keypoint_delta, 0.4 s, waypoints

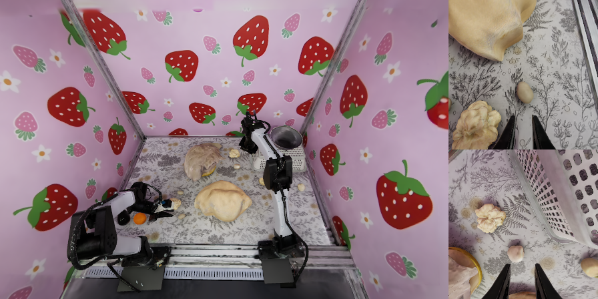R 119 764 627, -3 97 25, 86 16 -49, 28. L -285 840 296, 71 70 1, 1 1 -100, 19. Camera 899, -2 77 64, 100 2 0

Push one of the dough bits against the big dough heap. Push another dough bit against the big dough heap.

R474543512493504480491500496 L500501501500499503501499494
